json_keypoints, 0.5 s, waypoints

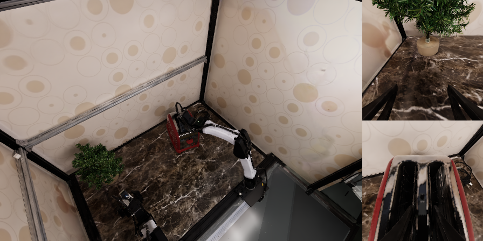R 530 -200 194, 66 -23 -71, -31 -95 2, 38. L 384 347 82, 87 21 -44, 18 -98 -11, 95. Camera 8 247 1133, 47 -38 -80, -62 -79 1
{"right": {"points": [450.7, -171.8, 279.3, 538.9, -171.9, 192.9, 520.9, -227.3, 194.3]}, "left": {"points": [279.5, 320.9, 134.4, 394.9, 290.6, 75.4, 373.7, 402.7, 88.3]}}

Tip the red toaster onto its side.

{"right": {"points": [459.6, -173.8, 262.4, 543.5, -190.0, 177.5, 537.6, -209.1, 177.7]}, "left": {"points": [279.5, 320.9, 134.4, 394.9, 290.6, 75.5, 373.7, 402.7, 88.4]}}
